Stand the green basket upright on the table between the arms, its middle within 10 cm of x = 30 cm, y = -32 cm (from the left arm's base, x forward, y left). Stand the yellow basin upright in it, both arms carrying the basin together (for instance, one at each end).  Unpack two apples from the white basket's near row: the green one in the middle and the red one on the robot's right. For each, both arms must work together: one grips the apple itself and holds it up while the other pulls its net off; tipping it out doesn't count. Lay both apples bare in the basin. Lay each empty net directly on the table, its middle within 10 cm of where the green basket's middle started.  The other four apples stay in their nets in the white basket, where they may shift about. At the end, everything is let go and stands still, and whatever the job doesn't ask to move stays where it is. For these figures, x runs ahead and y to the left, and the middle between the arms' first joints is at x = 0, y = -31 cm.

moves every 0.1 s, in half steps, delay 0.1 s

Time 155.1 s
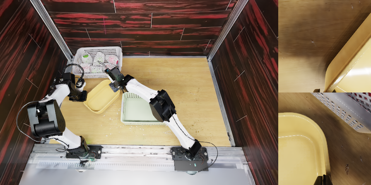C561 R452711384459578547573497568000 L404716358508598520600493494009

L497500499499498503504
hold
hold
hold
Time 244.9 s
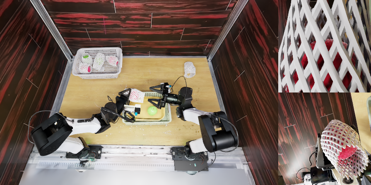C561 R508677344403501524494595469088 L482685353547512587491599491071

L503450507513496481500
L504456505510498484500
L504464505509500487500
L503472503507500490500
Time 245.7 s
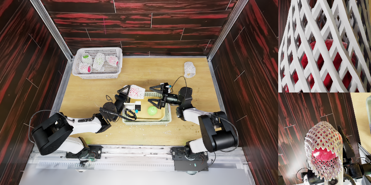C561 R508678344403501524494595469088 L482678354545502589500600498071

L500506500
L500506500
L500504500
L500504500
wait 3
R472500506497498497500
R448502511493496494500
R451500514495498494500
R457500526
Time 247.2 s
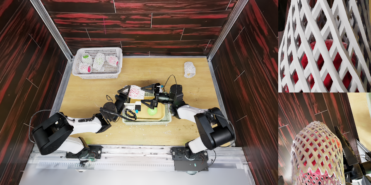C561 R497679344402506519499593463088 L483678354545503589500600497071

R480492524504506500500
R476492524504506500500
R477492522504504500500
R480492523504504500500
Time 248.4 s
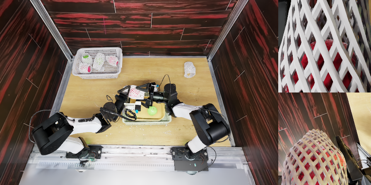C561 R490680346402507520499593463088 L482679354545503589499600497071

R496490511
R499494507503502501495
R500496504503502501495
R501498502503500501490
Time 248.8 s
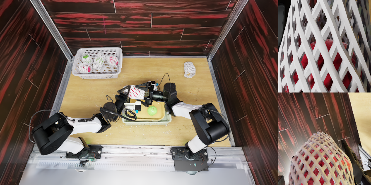C561 R490679348402506521498593464085 L482679354545503589499600497071

R500498500503500501490
R500498500503500501490
R500498500503500501490
R499500498500500500490
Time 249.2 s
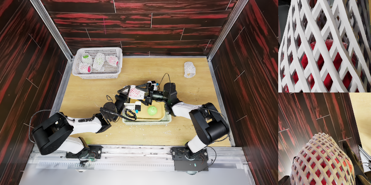C561 R490679348403505522497594465071 L482679354545503589499600497071

R499502498500500500490
R499502498500500500490
R501502497500500500490
R502502499500500500495
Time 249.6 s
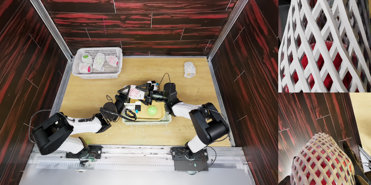C561 R490679348403505522497594466067 L482679354545503589499600497071

R502502499500500500495
R500502500500500500495
R501502497499500498505
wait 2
L500498500500500500518
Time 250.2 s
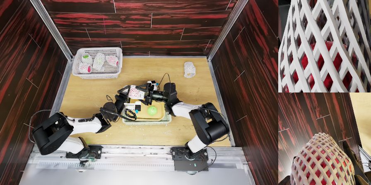C561 R490679348403505522497594466067 L482679354545503589499600497071

L500500500500500500518
L500500500500500500511
L500504500
L500506500
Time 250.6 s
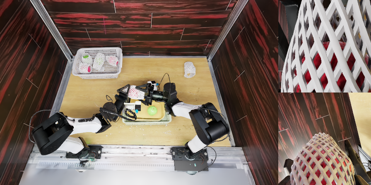C561 R490679348403506522498594465067 L482678354545502589501600498088

L500506500
L500506500
L500506500
L475498489496504502500
L450490477495506502500
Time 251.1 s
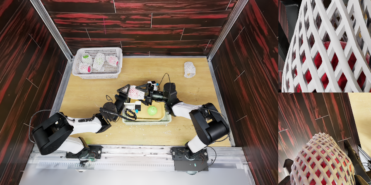C561 R490679348403506522498594465067 L482678354545502589500600498088

L445490470488520499500
L449492475484532494500
R504504494504496498500 L470498468483544492500
R506504484508492494500 L485502452486552489500
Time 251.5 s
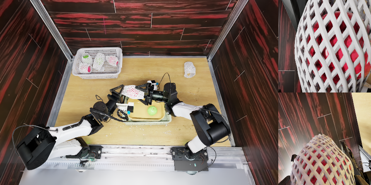C561 R490677348402505522497595468067 L473673351552503585503600494088

R505494473515488495500 L501514431487560491500
R505480463524484495500 L506528422484564494500
R505470458529482496500 L508528422485564496500
R505472458531482495500 L507524420487566495500
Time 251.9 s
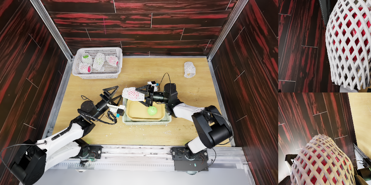C561 R490678344402507518502596472067 L470670345570500572509599492088

R505476458529480496500 L512528424487566495500
R505480458528480494500 L512532426486568498500
R507482457528480494500 L516530433490568498500
R507480457528480494500 L514526439492568497500
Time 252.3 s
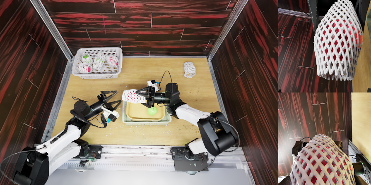C561 R491674339401508512506599486067 L469671337586499550509599486088

R506484469521484497500 L512520450497550497500
R503486472518486496500 L510512454499546498500
R504486474518486496500 L508502459503542497500
R504480474519486498500 L504510470499540498500
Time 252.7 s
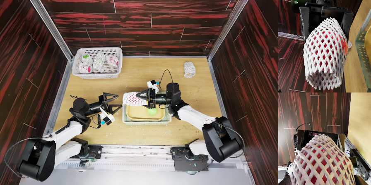C561 R492673335401510507510599495067 L471673332596499528507598482088

R502478479518488501500 L502504479500530500500
R499478483516488501500 L502496479502526499495
R499476483516488501500 L501496482503526501495
R500472480518488501500 L500506487499526503492
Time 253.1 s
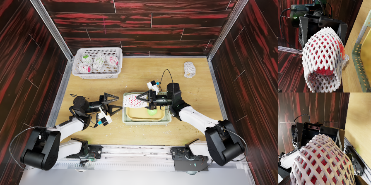C561 R493673332401512504512599501067 L471674329599498513505598482085

R499466478521488502500 L499510487497528503492
R499468483517488503500 L499508487496522502492
R497470488512490503500 L498508490496514502492
R494476492510492502500 L497506493496508502492
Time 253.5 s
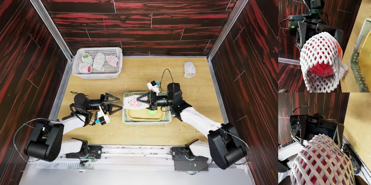C561 R494672330401513502513599506067 L472674328600498502502598483074

R495474494509492505500 L497506497496504502492
R494472496509494505500 L496506500494502501492
R494470496509494505500 L496508502494500501494
R496474495509494505500 L496508502494500501500
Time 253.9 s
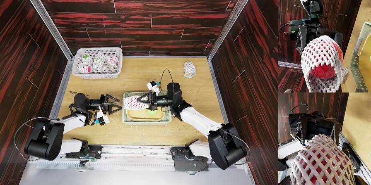C561 R493672330401514501514599507067 L471674327600498499502599483063

R498484495506496504500 L498506501
R498494496 L498504501
L500504500
hold
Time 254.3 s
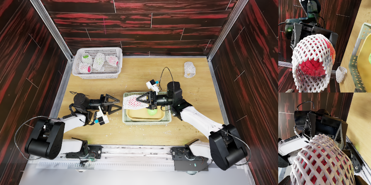C561 R493669329401512499512599510067 L471674327600498498501598482061

hold
hold
hold
hold
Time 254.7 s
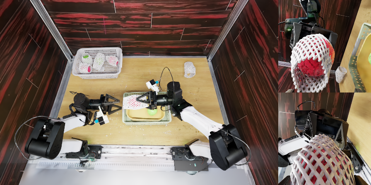C561 R493669329401512499512599511067 L471674327600498498501598481061

hold
hold
hold
R505526496492502486500 L496504495498498501495
R509548491485502472500 L491506491496494502495
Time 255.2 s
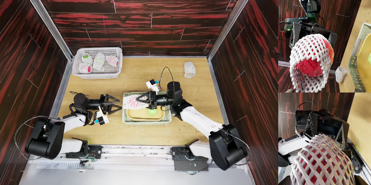C561 R493669329401512499512599511067 L471674327600498498501598481060

R509542491486502465500 L505506491496494500492
R508528494491502462500 L519500493500494500492
R510518493494502459500 L521498502502494499492
R513518490495502456500 L514498502502494499492
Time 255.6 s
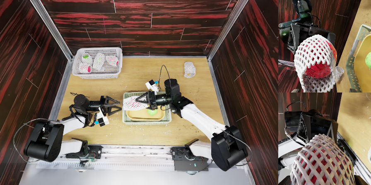C561 R493671329403524498524597508067 L472676325600499499501598478049

R515520489493504451500 L505496506504492500492
R516524486493504446500 L502494505504494500492
R515524489492502444500 L503494503506496499492
R514526492490502441500 L503494501506496499492
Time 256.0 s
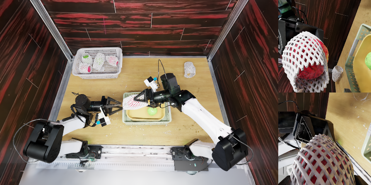C561 R493666328409541500541591511067 L473676326600499501501597477038

R516530491490502439500 L503494501504498498492
R517528488491502436500 L500496500504498498493
R501512493496500449500
R484496499500496462500
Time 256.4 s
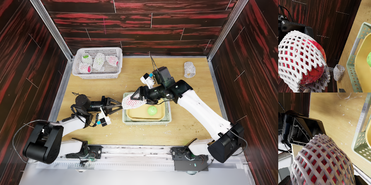C561 R491663329420561501560579513067 L473675326600499502502598479027

R489502501499496474500
R502514499497498479500
R514526496494500483500
R501516497495498494500
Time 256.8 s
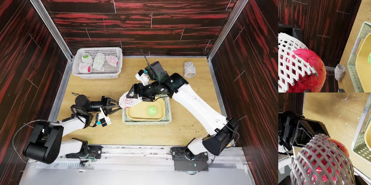C561 R487659329426567501566573516067 L473675326600498503502598480027

R487502501500496504500
R485492505501494517500
R483486506501492530500
R495494502499492540500
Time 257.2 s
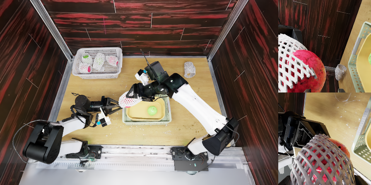C561 R486659330424565501564575518067 L473675326600498503502598480027

R506494499497494547500
R513488500499496551500
R514482502502496552500
R512484503501496550500
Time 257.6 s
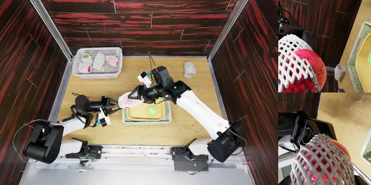C561 R488661330413549500548586517067 L473675326600498503502598480027

R514490502500496548500
R513492500500496544500
R513492499501496541500
R510494498501496530500
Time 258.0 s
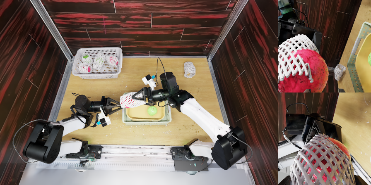C561 R490664330405530500529594515067 L473675326600498503502598480027

R509500496500498520500
R510502498499498512500
R510510498496500506500
R512514497495500504500
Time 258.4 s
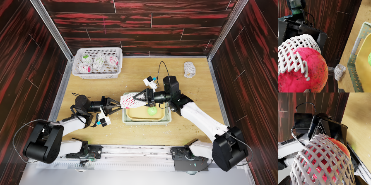C561 R490664329402520499520597515067 L473675326600498503502598480027

R512520497494500501500
R512522497494500501500
R512522497494502501500
R512520497494502501500
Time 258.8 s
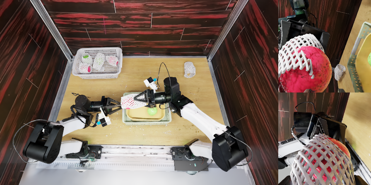C561 R491666329402519498519597514067 L473675326600498503502598480027

R511514499
R510506502
R509506500
R509506500
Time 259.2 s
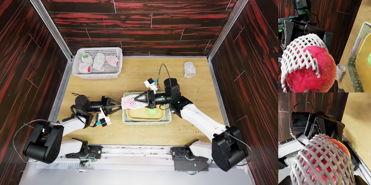C561 R491667329402519498519597512066 L473675326600498503502598480027

R509508500
R506508499
R504506498
hold
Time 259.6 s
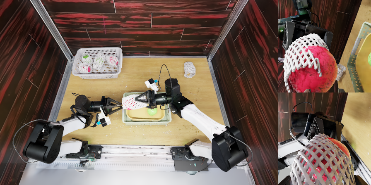C561 R492668329402519499519598511066 L473675326600498503502598480027

hold
hold
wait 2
L500500500500500500540
L501500502500500500540
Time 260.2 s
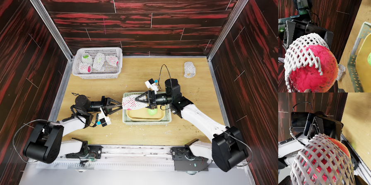C561 R492668329402519498519598511066 L473675326600498503502598480036

L501500502500500500536
L500498500500500500516
L500498500500500500509
hold
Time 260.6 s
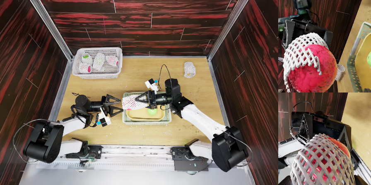C561 R492668329402519498519598511066 L473676326600499503502598479081

hold
L500496500
L504482500504500500500
L509468500506498499500
L522464501509498500500
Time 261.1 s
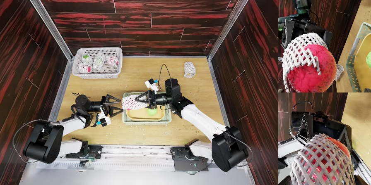C561 R492668329402519498519598511066 L473675326600499502502598478082

L534474507506496499500
L538490511
L533498515501492502500
L529500520501492502500
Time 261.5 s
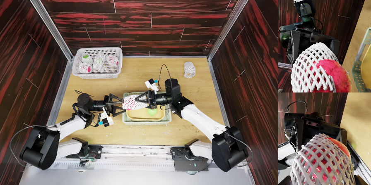C561 R492668329402519498519598511066 L478671324600499500501598481082

L520498519503492501500
L517498518502492499500
L516498515502492499500
L519496513504494498500
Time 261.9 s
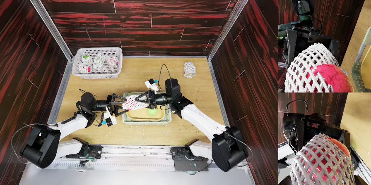C561 R492668329402519498519598511066 L481672325600500501501598480082

L520492515504494498500
L520492515506494499500
L515490513506494499500
L508494514506494499500
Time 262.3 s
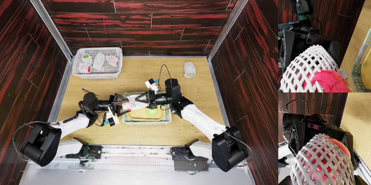C561 R492668329402519498519598511066 L484672325600500501500598479082

L504496514504494498500
L503496512504496498500
L502494510504496498500
L502492510505496498500
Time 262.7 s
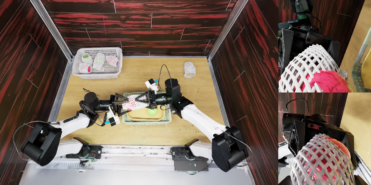C561 R492668329402519498519598511066 L485672325600500502500598479082

L502492508505496498500
L502492505
L501494502
L501496502502500499495
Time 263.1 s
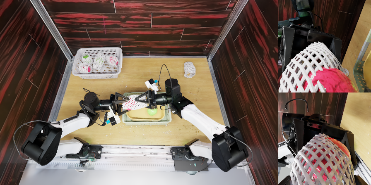C561 R492668329402519498519598511066 L485671326600499503501598480082

L500498500502500499495
L500500500500500500494
L499502498500500500494
L499502498500500500494
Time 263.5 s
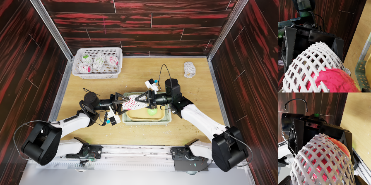C561 R492668329402519498519598511066 L485671327600499504502598482075

L499502498500500500494
L500502500500500500494
L499502498498500501494
L499504498498500501494
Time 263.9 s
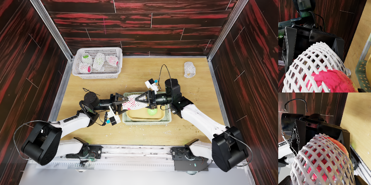C561 R492668329402519498519598511066 L485670327600499504502598482067

L500504500498500501494
L500504500498500501494
L499504498498500501494
L499506498496502502494
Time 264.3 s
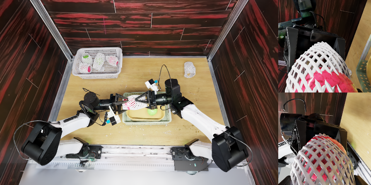C561 R492669328402519498519598510066 L485670327600498504502598483060

L499506498496502502494
L499504498496502502495
L499504498496500502495
L501504497496502502507
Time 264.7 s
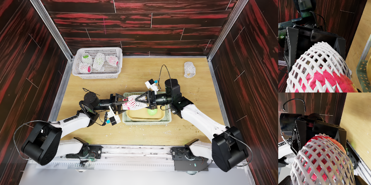C561 R492669328402519498519598510066 L485670327600498504502598483058

L499504498
L499504498
L500504500
hold
hold
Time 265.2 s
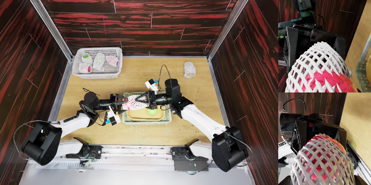C561 R492669328402520498519598510066 L485670327600499504502598482058

hold
R500496500
R500496500
hold
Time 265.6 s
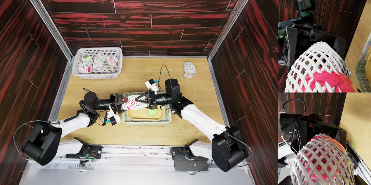C561 R492669329402520498519598510066 L485671327600499504502598482058

hold
R498496501
hold
R523500487499492498500
R547504474495486498500
R565502470495486498500
R568498467492488497500 L500494500
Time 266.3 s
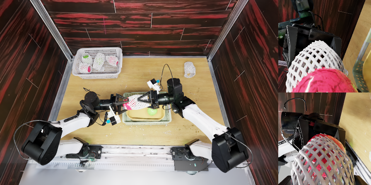C561 R497669329402519498519597512066 L485672327600500503501598479058

R562490482493494499500 L500490500507498497500
R561482499491498500500 L500490500507498497500
R544494495495498498500 L499490503507498497500
R529508487496496495500 L498490501507498497500
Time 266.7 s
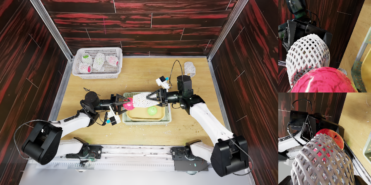C561 R507664331402519501519597517066 L485672326600500503500598479058

R532528492499500489500 L499522507493494508500
R545530508505508487500 L497554512478490519500
R562526529511518486500 L499562516469484529500
R568532537514522483500 L497560517467478537500
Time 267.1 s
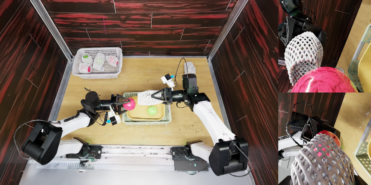C561 R513664334402521507522594526066 L485675327600504504497597474058

R546532523505516487500 L497538512478482528500
R547532527506516484500 L499528512478484530500
R554534532506520484500 L500534513476484533500
R546532528502516486500 L500524509481488526500
